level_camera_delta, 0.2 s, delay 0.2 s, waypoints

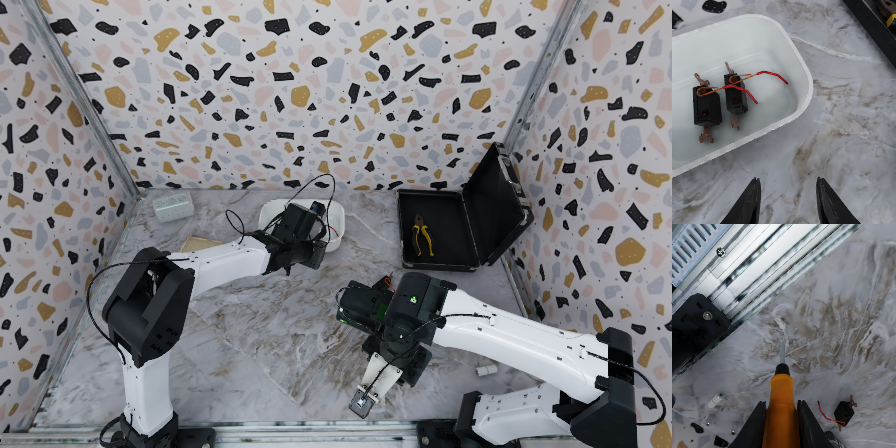R 116 675 238, 2 100 1, -79 1 61, 20. L -35 744 564, 32 73 60, 90 -3 -44, 42. Camera 855, 2 75 66, 100 -3 0

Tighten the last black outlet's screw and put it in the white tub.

R499500499499486501480 L553490452520520488501
